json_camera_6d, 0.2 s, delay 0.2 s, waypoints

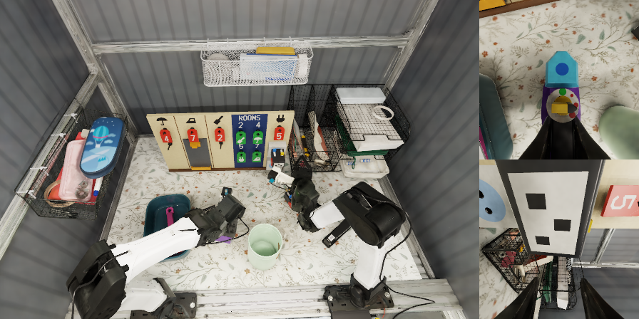R 230 15 922, 16 -77 61, 0 -62 -78, 54. L -49 213 844, 11 13 99, 98 17 -14, 24. Camera 900, -2 -61 -79
{"right": {"position": [0.230, 0.015, 0.922], "rotation": [-0.988, -0.121, 0.101, -0.003, -0.623, -0.782], "gripper": 0.054}, "left": {"position": [-0.049, 0.213, 0.844], "rotation": [0.188, -0.977, 0.104, 0.975, 0.174, -0.135], "gripper": 0.024}}

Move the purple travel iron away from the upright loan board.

{"right": {"position": [0.230, 0.016, 0.922], "rotation": [-0.988, -0.119, 0.104, -0.007, -0.625, -0.781], "gripper": 0.054}, "left": {"position": [-0.056, 0.223, 0.864], "rotation": [0.104, -0.993, 0.053, 0.990, 0.098, -0.101], "gripper": 0.000}}
